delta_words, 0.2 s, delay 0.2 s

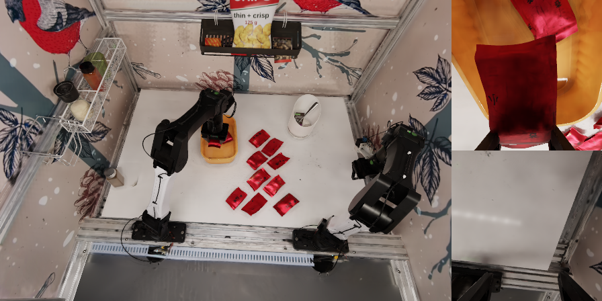R 505 816 371, 0 100 -1, 99 1 12, 61. L -43 861 551, -2 100 -6, 99 2 -15, 42. Camera 974, 0 86 51, 100 0 0

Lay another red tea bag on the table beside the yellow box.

R right 0 close 1 L right 24 up 6 near 43 tipaway 1 cw 14 tipright 1 close 2
